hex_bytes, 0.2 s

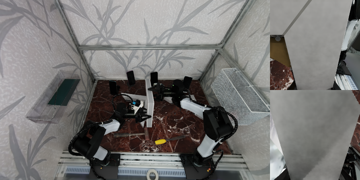R 84 615 454, -100 2 1, 2 96 -27, 59. L 74 672 325, 100 0 -1, -1 -27 -96, 41. Camera 892, -2 79 62, 100 3 0

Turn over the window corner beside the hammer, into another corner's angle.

7A771E7F38577ED77A8436BD7CD7F2822751642AA7
